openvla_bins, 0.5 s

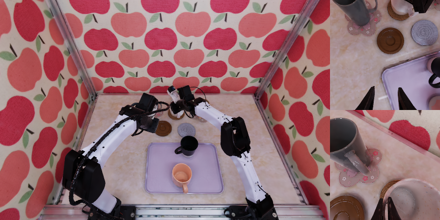R 43 -27 1038, -45 0 89, 79 -46 40, 8. L -69 74 835, 16 22 96, 94 26 -21, 34. Camera 882, 0 -64 -77

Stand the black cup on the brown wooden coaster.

129 100 99 139 125 133 96 145 133 128 128 138 133 95
